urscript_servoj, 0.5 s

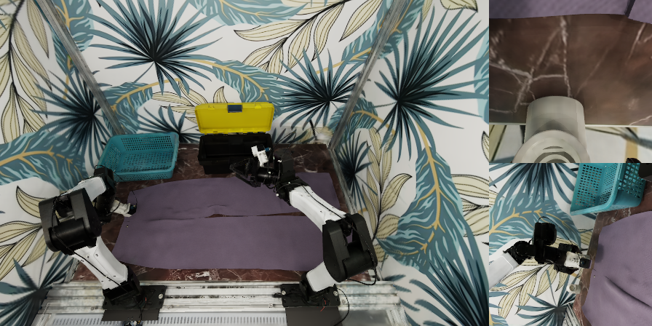R joints 18 88 58 12 -53 57, 358 -47 257, 30 94 -19, 24 -27 -93, 73. L joints 23 106 68 -47 -29 104, 283 511 48, -13 47 -87, -98 -17 5, 60. Camera -120 -61 891, 63 -2 -77, -1 -100 1
servoj([0.3133, 1.5301, 1.0067, 0.2051, -0.9188, 0.9868]) # right
rq_move(54) # right
servoj([0.4005, 1.8553, 1.1856, -0.8192, -0.5038, 1.8213]) # left
rq_move(91) # left

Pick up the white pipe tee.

servoj([0.3132, 1.5301, 1.0067, 0.2067, -0.9188, 0.9869]) # right
rq_move(51) # right
servoj([0.4123, 1.8665, 1.1640, -0.7255, -0.5007, 1.8430]) # left
rq_move(90) # left
